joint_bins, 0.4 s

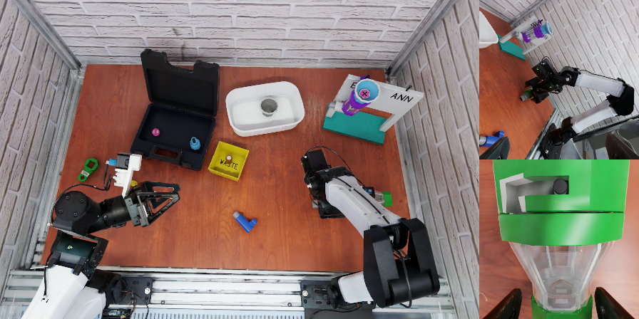R joints 14 96 50 -48 26 103, 257 -318 30, 3 -44 -90, -100 -4 -2, 63. L joints -10 45 25 17 59 -58, 216 114 277, 35 -94 -4, -44 -20 88, 86. Camera 67 -30 911, 34 0 -94, 2 -100 1

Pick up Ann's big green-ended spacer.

128 128 129 128 128 128 185 128 128 128 128 128 128 248
